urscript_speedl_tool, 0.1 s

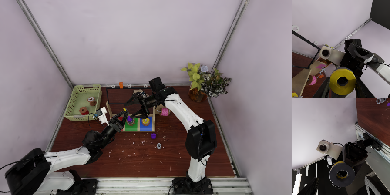R -88 590 400, -92 21 -32, 31 91 -26, 76. L -114 600 392, 61 -30 73, 29 -77 -56, 39. Camera 900, -1 77 63, 100 1 0

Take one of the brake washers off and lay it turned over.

speedl(in_tool([-0.003, 0.006, 0.028, 0.00, 0.00, 0.00]), a=5) # right
rq_move(44) # right
speedl(in_tool([0.000, 0.000, 0.000, 0.00, 0.00, 0.00]), a=5) # left
rq_move(255) # left
